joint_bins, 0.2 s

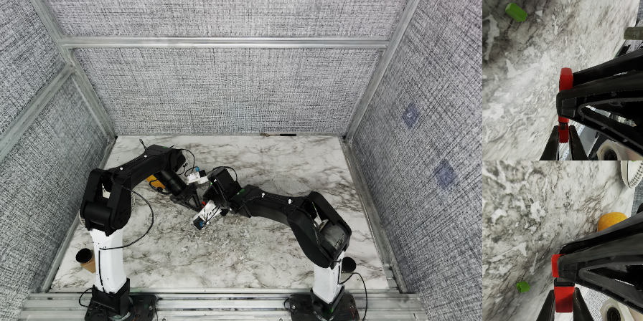R joints 46 106 69 -9 -7 -98, 325 61 105, 39 56 -73, 39 62 68, 16. L joints -16 120 91 -76 44 20, 295 96 105, -39 -61 -69, -34 -61 72, 7. Camera -138 -56 893, 64 0 -77, 0 -100 0

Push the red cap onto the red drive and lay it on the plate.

129 128 127 129 127 129 0 128 128 128 128 128 128 0
